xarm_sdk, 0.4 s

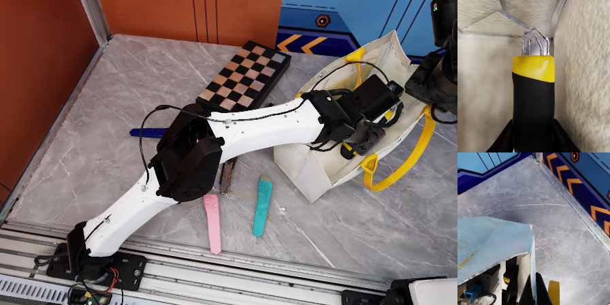R 329 -303 283, 54 -32 -78, -55 -83 -4, 4. L 361 -236 122, 51 -52 -69, -72 -70 -1, 39. Camera -120 3 687, 55 9 -83, 16 -99 0
right.set_servo_cartesian([329.1, -303.2, 282.7, -177.1, -38.5, -35.4])
right.set_gripper_position(34)
left.set_servo_cartesian([361.3, -236.5, 122.3, -178.9, -46.7, -46.7])
left.set_gripper_position(348)

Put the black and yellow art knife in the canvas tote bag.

right.set_servo_cartesian([331.1, -301.5, 281.6, -175.5, -38.0, -36.1])
right.set_gripper_position(0)
left.set_servo_cartesian([356.8, -239.7, 125.1, -179.7, -47.0, -46.8])
left.set_gripper_position(470)
